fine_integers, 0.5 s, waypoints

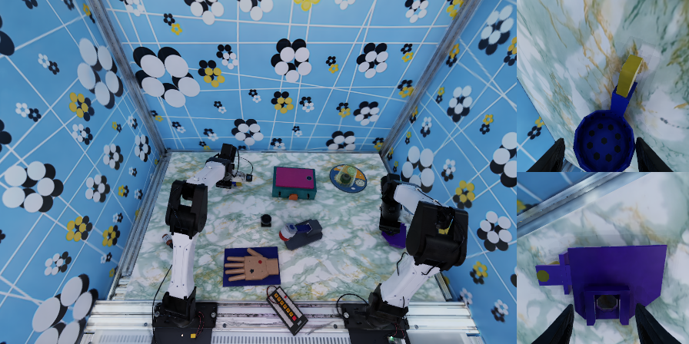R 298 -448 46, -9 -37 -93, -91 40 -7, 58. L 536 221 49, 48 10 -87, -88 11 -47, 65. Camera -119 67 883, 64 0 -77, 1 -100 0
29811,-44765,4631,15409,-23855,3836,5801,53603,22096,4884,-18152,19700,-3573,6513

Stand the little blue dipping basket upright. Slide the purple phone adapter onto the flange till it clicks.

29543,-44803,3557,15478,-23703,3762,5804,54020,22290,3722,-18258,19722,-3856,6622
